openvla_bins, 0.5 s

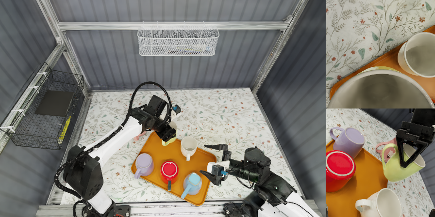R 169 203 695, -84 -13 52, 16 -99 1, 97. L 26 98 820, 48 29 83, 56 62 -55, 81. Camera 882, -1 -63 -78

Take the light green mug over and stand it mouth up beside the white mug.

129 135 130 130 130 126 255 131 140 142 132 124 138 105
